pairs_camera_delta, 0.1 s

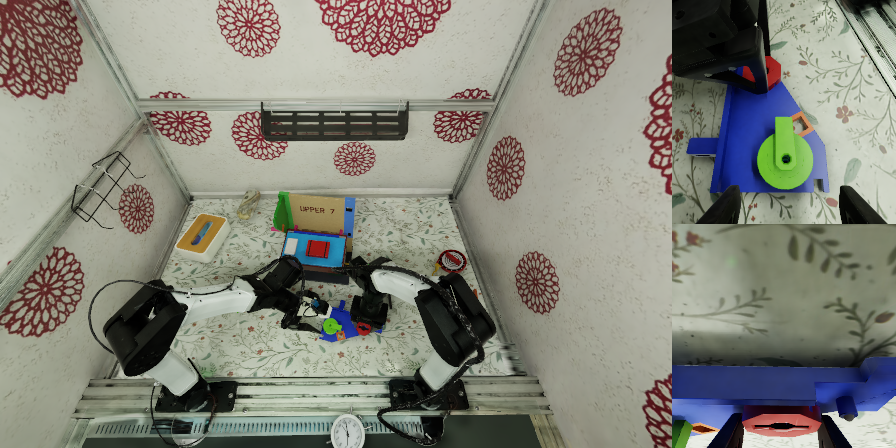R 85 306 850, -11 79 60, 96 24 -14, 42. L -48 278 818, 71 56 43, -29 79 -55, 58. Camera 879, 0 -64 -77

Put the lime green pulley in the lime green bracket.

R: position x=+8 y=+9 z=+8 rotation rx=-0.5 ry=+1.3 rz=-2.3 grip=-42 | L: position x=+1 y=-1 z=+0 rotation rx=+0.2 ry=+0.0 rz=-0.1 grip=+1
